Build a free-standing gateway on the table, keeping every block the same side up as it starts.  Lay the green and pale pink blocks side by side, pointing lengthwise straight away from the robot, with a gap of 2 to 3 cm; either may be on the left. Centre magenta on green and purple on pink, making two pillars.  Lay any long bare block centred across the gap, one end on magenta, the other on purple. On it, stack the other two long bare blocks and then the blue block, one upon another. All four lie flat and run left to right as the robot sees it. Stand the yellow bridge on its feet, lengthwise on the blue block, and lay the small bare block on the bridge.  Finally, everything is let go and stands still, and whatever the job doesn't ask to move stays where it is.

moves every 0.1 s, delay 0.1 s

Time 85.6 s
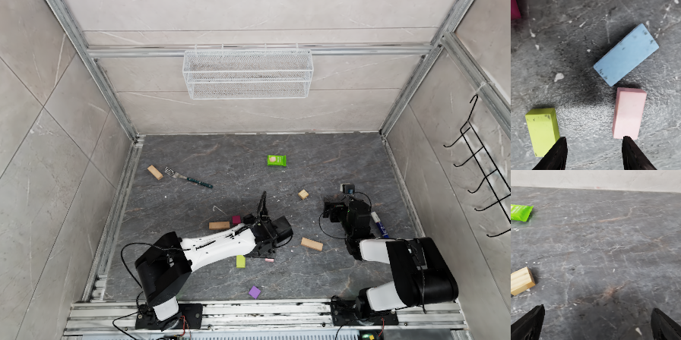C557 R579731363493545589600499508093 L506735314499599517600502496045

L524510500499506500500
L517506499500504498500
L512500498500503497500
L511498498500502497500
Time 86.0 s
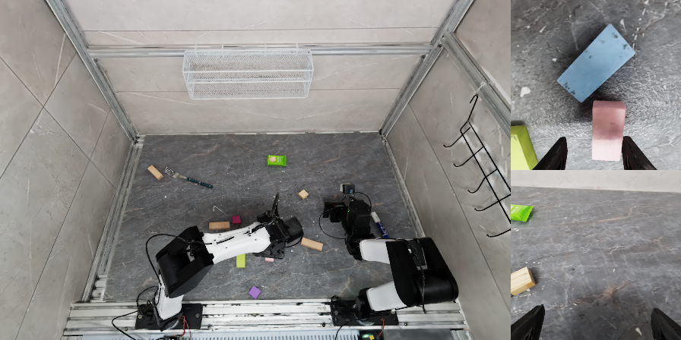C557 R579731363493545589600499508093 L511739315497599516600505491045

L509498497500502498500
L508498497500502498500
L508498497500502498500
L508498497
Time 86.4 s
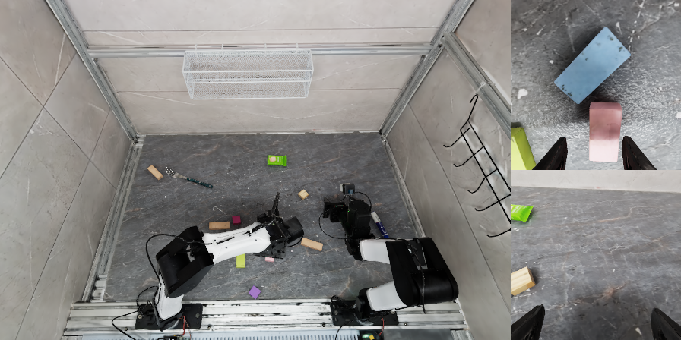C557 R579731363493545589600499508093 L511739315498599516600504491045

L507498497
L506498498
L505498500
L503498500
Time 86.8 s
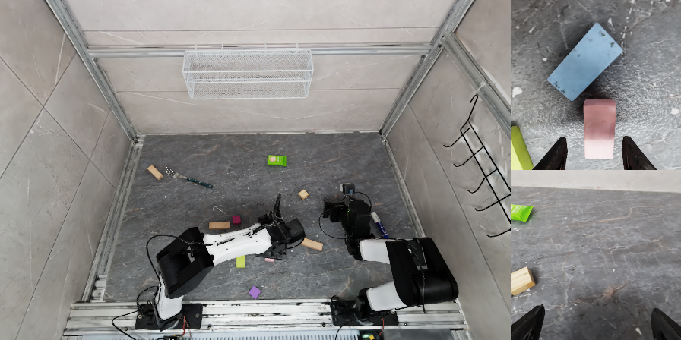C557 R579731363493545589600499508093 L513739314499599516599503490045

L502499500
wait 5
L499509500
L500517500499501500500
L499520500
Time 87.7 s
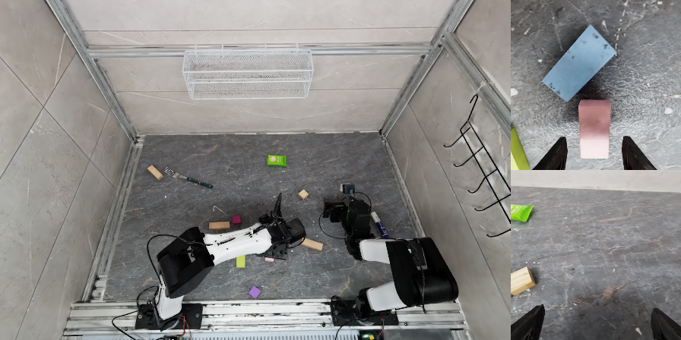C557 R579731363493545589600499508093 L514739315500599516599502489045

L497521499
L495515499
L495509499
L494506499
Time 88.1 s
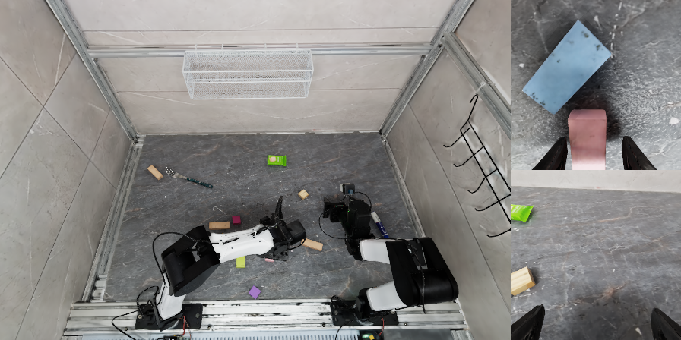C557 R579731363493545589600499508093 L515743315501599516599501488045

L493506499
L492506498
L492506498
L493505498
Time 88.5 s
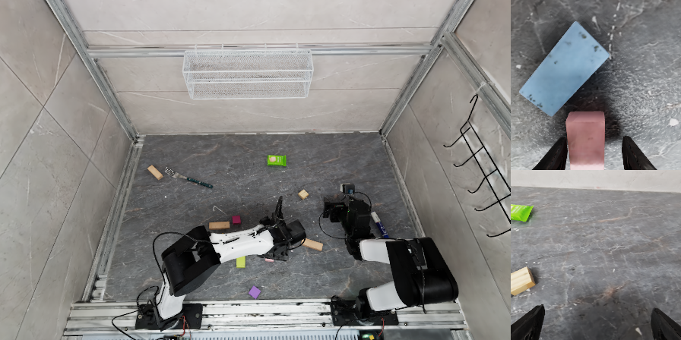C557 R579731363493545589600499508093 L515744315501599516599501488045

L497502500
L499500500
hold
hold
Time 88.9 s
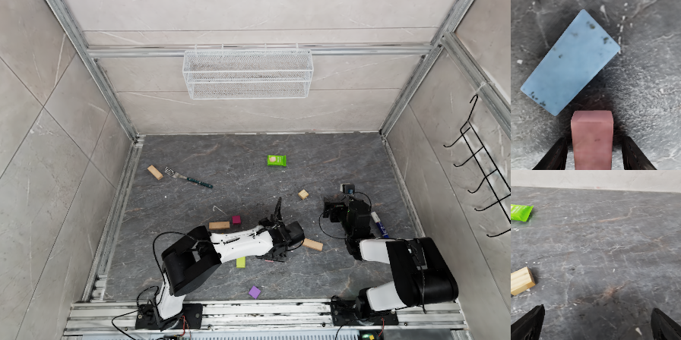C557 R579731363493545589600499508093 L514745314500599515599502488045

L500499500501500500463
L500499500501500500463
L500498501501500500480
L499498501501500500481
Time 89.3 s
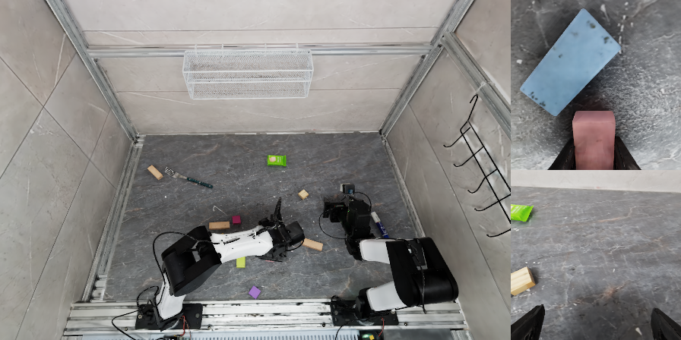C557 R579731363493545589600499508093 L514745314500599515599502488028

L499498501501500500481
L500493501
L499488501
L499471501
L499453501
L483458495501494498490
L464471488502487498490
L457497484500485500490
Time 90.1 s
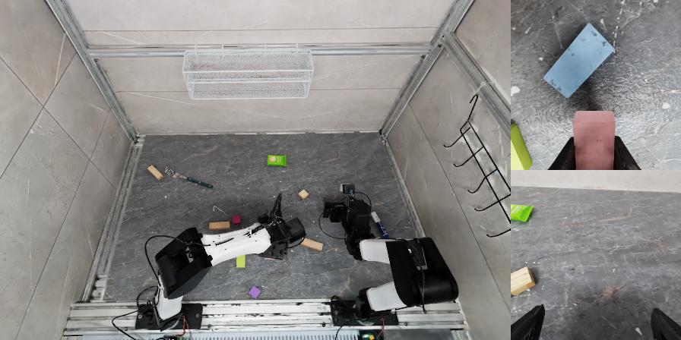C557 R579731363493545589600499508093 L512736313501599516599501489028

L464515488500486502490
L484518498501489501490
L496514504502493499490
L503505507503495497490
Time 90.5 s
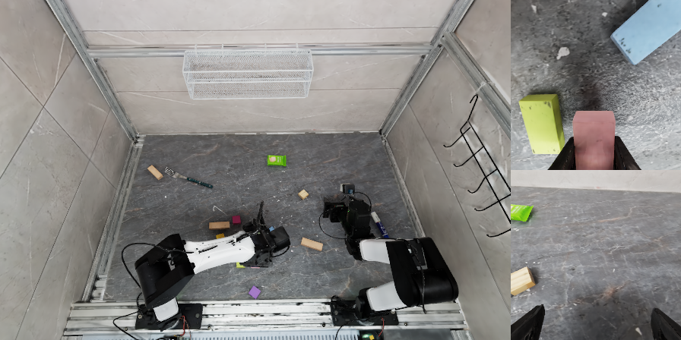C557 R579731363493545589600499508093 L500740307496599513600504499028

L503504507503496498490
L501503506502497499490
L500501505502497500490
L499501505501497501490
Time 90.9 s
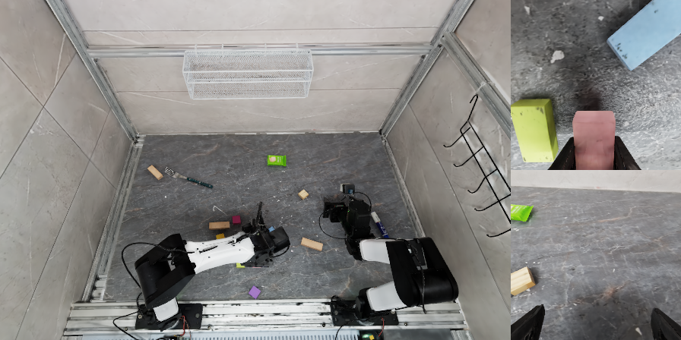C557 R579731363493545589600499508093 L502741308499599515600501500028

L498501504501497501490
L498501504501497501490
L498501503
L499501502
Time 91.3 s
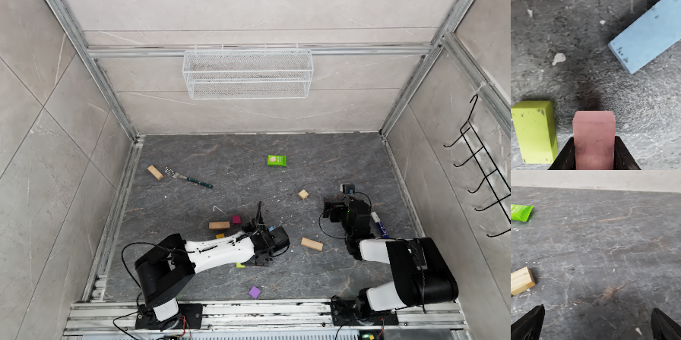C557 R579731363493545589600499508093 L502741309499599515600501502028

hold
hold
hold
hold
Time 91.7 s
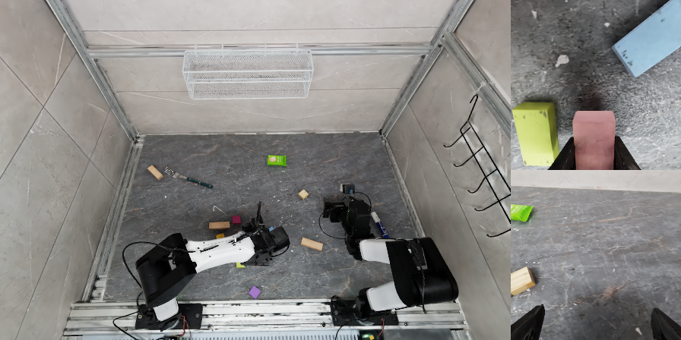C557 R579731363493545589600499508093 L501741309498599516600502503028

hold
L501502500
L501505500
L501508500500501500490
L501509500
L500510499
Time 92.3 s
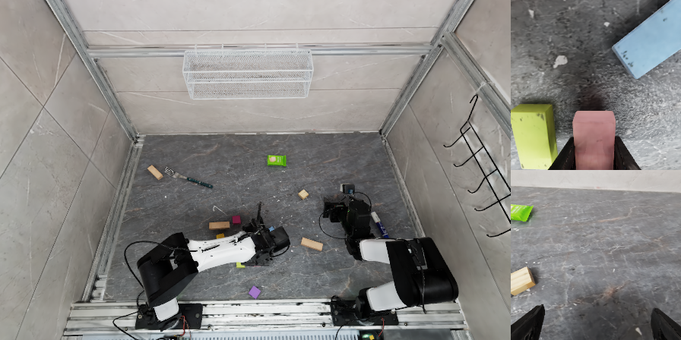C557 R579731363493545589600499508093 L502742309497599516600502503028

L499511499
L498509498
L498507498
L498504498
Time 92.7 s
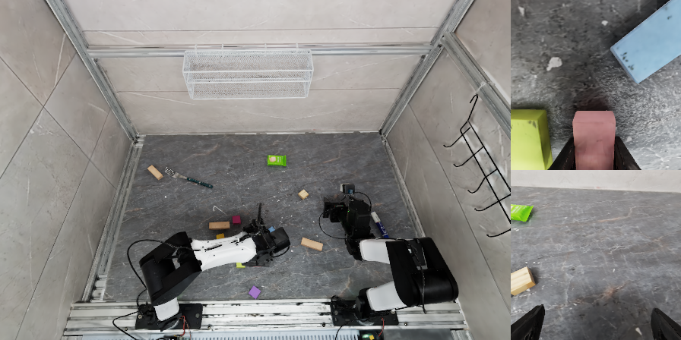C557 R579731363493545589600499508093 L502744309498599516600502503028

L498504498
L498504498
L497504498
L498503498
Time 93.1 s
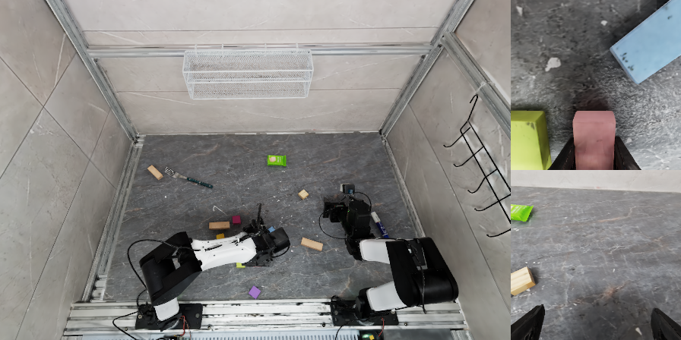C557 R579731363493545589600499508093 L502745309498599516600502503028

L499502499
hold
hold
L500500499500501500518
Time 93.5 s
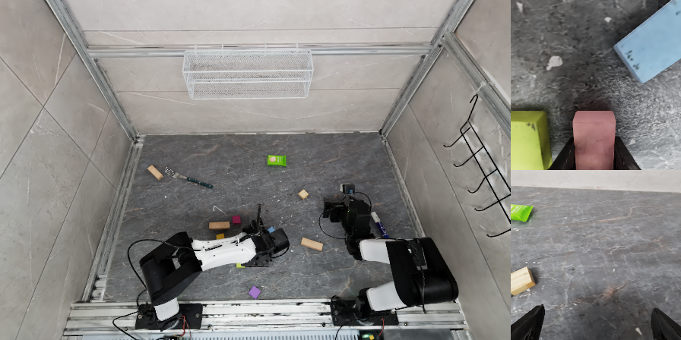C557 R579731363493545589600499508093 L501745309498599516600502503028

L500500499500501500518
L500500499500501500515
hold
hold
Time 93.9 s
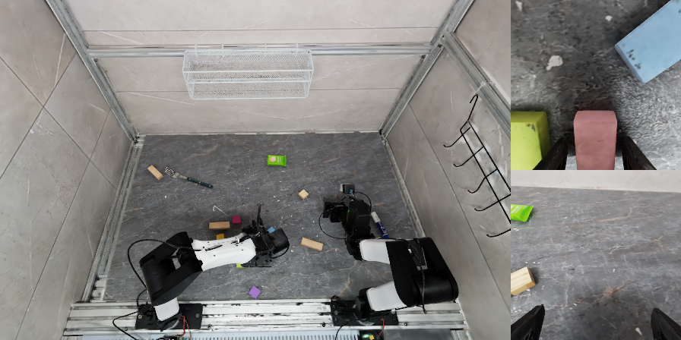C557 R579731363493545589600499508093 L501745309498599516600502503045

hold
L500495500
L500491500
L500478500
L501465500
L502457487501510498500
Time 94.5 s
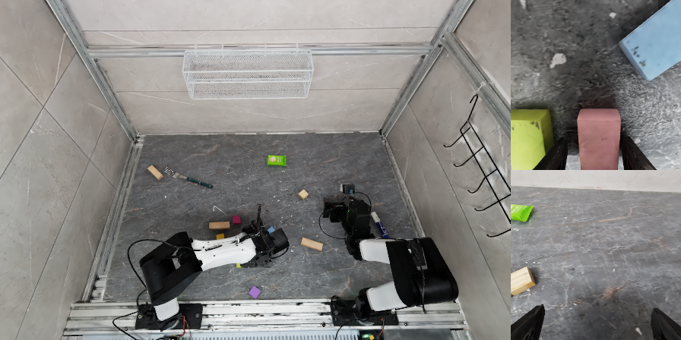C557 R579731363493545589600499508093 L500745309496599515600504502045

L502455474501521497500
L498467456500531499500
L496482445499536501500
L492498443498536502505
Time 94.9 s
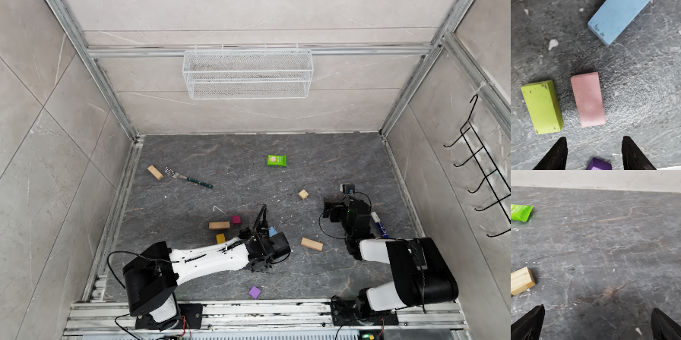C557 R579731363493545589600499508093 L501733301503598518598501482045

L493505446498534502505
L497507459498528500500
L503508470498523497500
L505507483499515496500
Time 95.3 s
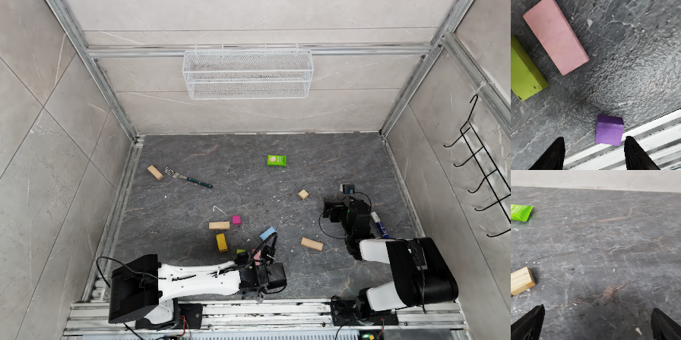C557 R579731363493545589600499508093 L497736286503599515587506450049

L507505490499509496500
L509500494499504495500
L508497496498502495500
L506497496498502496500
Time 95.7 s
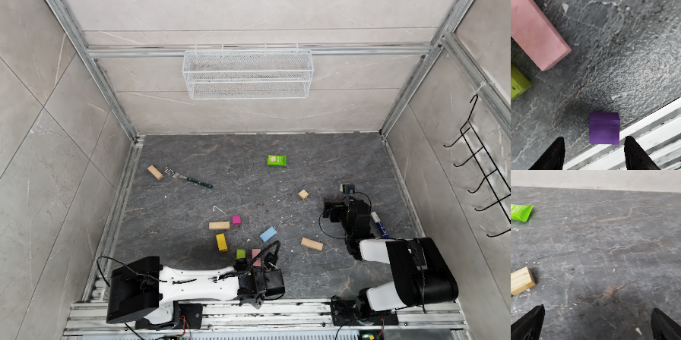C557 R579731363493545589600499508093 L497738283505599515582505443049

L504497496498501497500
L504496496498501497500
L504496496498501497500
L503496496498500497500
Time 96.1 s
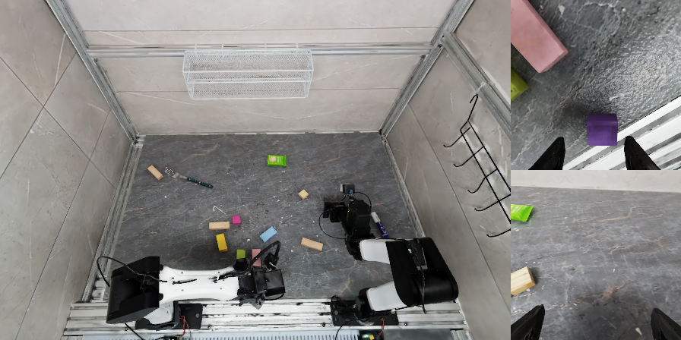C557 R579731363493545589600499508093 L497739283505599515581504442049

L503497497
L502499498
hold
hold
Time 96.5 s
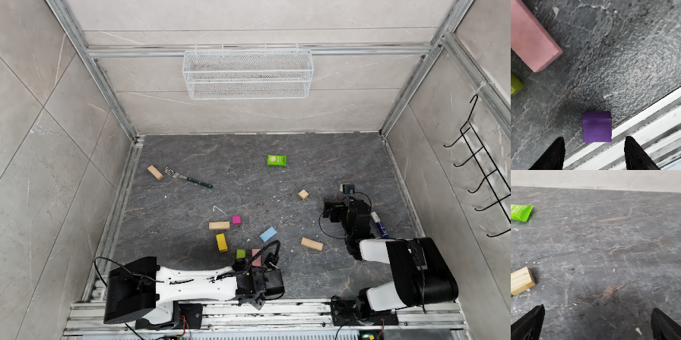C557 R579731363493545589600499508093 L498737283508599514581501442049

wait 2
L500510500
L500520499
L500523499
L502522500
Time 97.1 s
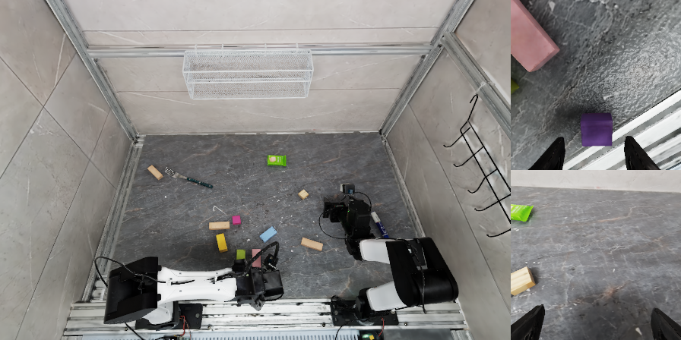C557 R579731363493545589600499508093 L498740282508599513581501441049

L505513501
L505507501
L503504501
L501504501
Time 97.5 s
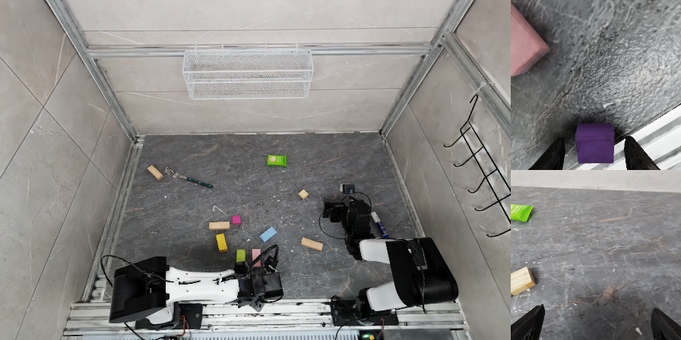C557 R579731363493545589600499508093 L499744282509599513581501441049

L499504501
L499504500
L499504500
L499503500
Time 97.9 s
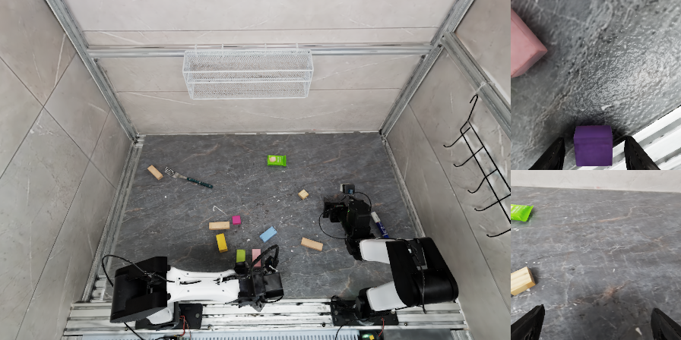C557 R579731363493545589600499508093 L499744282509599513581501441049

hold
hold
hold
L500500501501500501460
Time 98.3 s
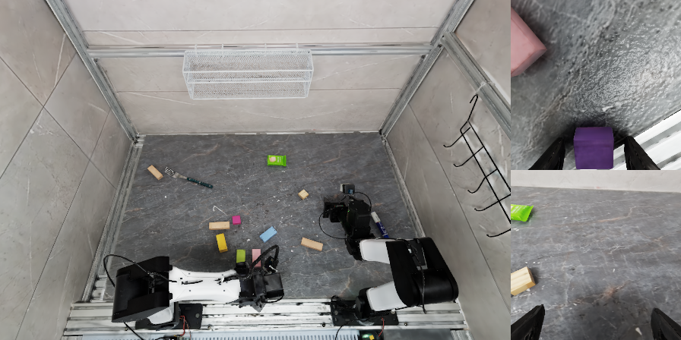C557 R579731363493545589600499508093 L499745282508599513581501442049

L500500501501500501460
L500500501500500501477
L500500501500500500480
L500500501500500501480
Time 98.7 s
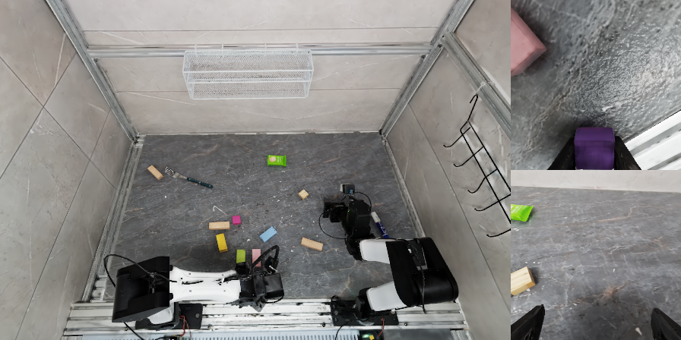C557 R579731363493545589600499508093 L499745282508599513581501442029

L500500501500500501480
L500493501
L500487501
L500473506500507500490
L503460512501514499490
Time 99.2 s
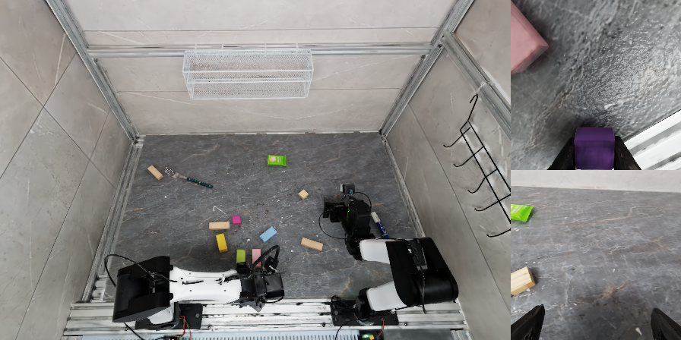C557 R579731363493545589600499508093 L498745282506599513581502442029

L504459527500527497490
L504463538500536497490
L501476545499544499490
L503483544499550500490
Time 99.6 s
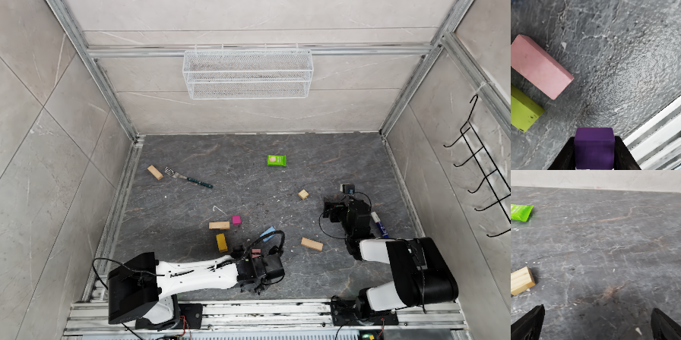C557 R579731363493545589600499508093 L498735292509599512569503427029

L506493542499552499490
L507501540499553498490
L506510528499548497490
L508513518499542496490
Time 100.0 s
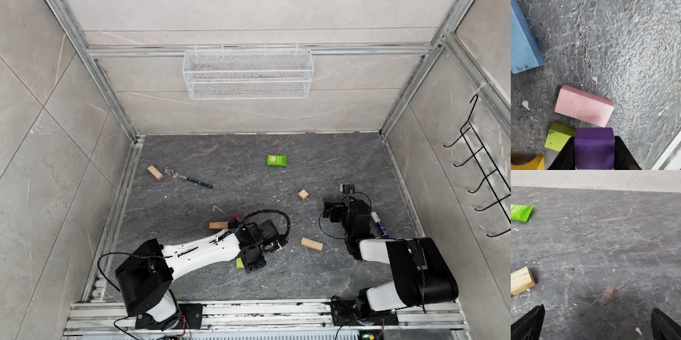C557 R579731363493545589600499508093 L496735308509599506533502406029

L511510508500530494490
L512507504501519493490
L511502503501511493490
L508501502501506494490
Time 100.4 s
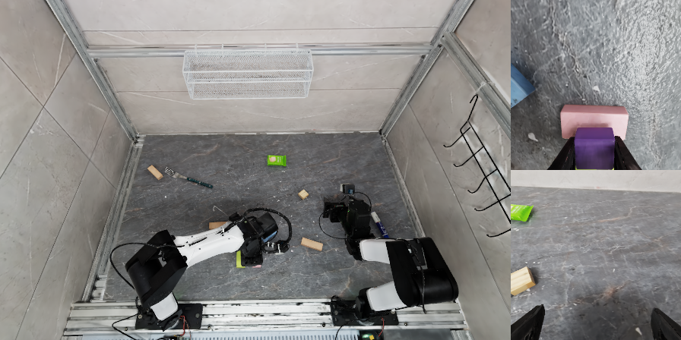C557 R579731363493545589600499508093 L497739311511599502507501400029

L505501501500503496490
L504500500499502496490
L504499500499502497490
L503499499499502497490
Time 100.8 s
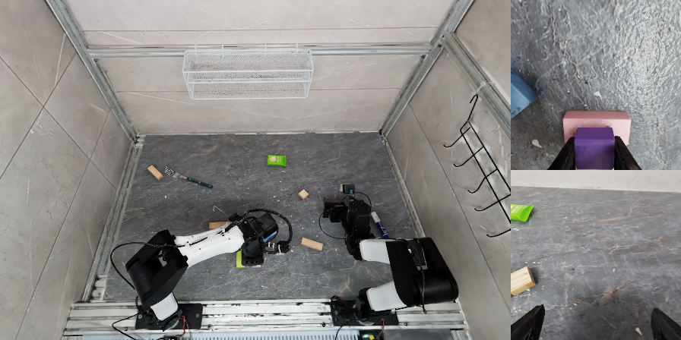C557 R579731363493545589600499508093 L498740312512599503504502400029

L503499500499501497490
L503499500499501497490
L502499500
hold
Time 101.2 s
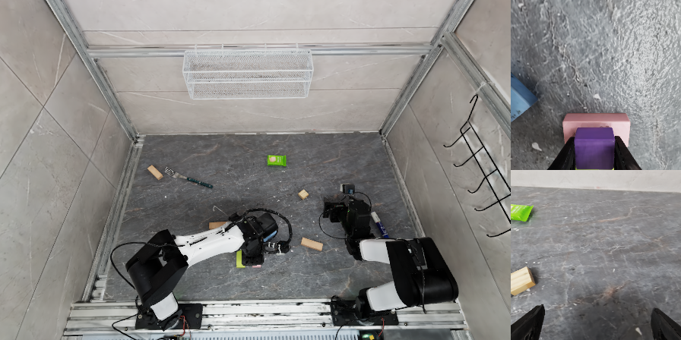C557 R579731363493545589600499508093 L498740312514599502503501400029

hold
hold
hold
hold
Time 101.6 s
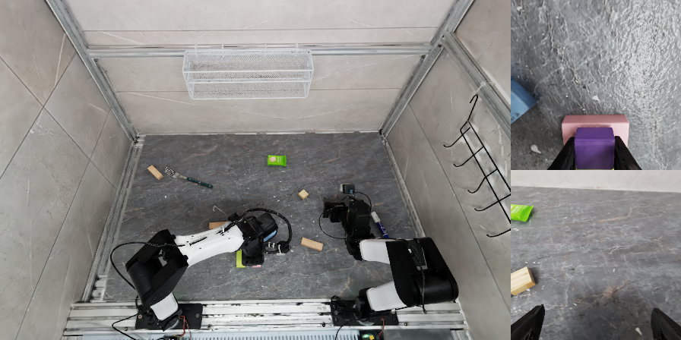C557 R579731363493545589600499508093 L499740312515599501503501400029

hold
L500500500
L500500500500500500517
L500500500500500500517
L500500500500500500515
hold
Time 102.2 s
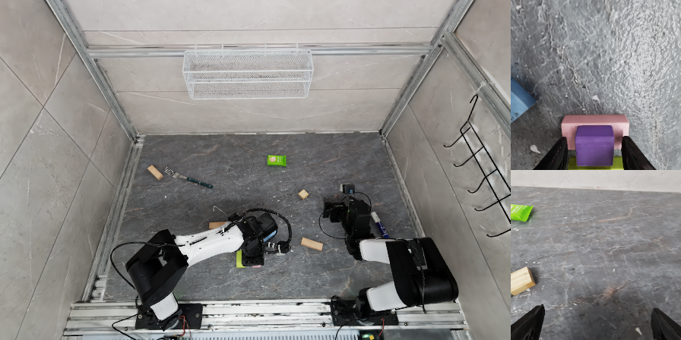C557 R579731363493545589600499508093 L499740311515599501503501400045

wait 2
L500495500
L500491500
L500478500
L501464501
